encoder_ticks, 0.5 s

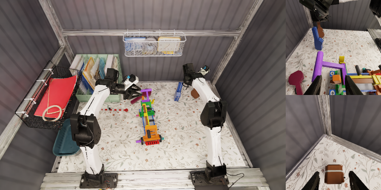R joints 7 137 131 -48 52 48, 578 -368 193, 44 -74 -50, -86 -50 -2, 47. L joints -10 111 104 -51 63 56, 415 79 273, 9 -93 -36, -100 -9 -1, 36. Camera -107 67 894, 63 -1 -78, -2 -100 0
2126,3602,3540,1497,2644,2599,47,1938,3311,3235,1466,2769,2688,36

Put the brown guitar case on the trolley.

2115,3607,3527,1534,2635,2577,47,1938,3311,3235,1466,2769,2688,37
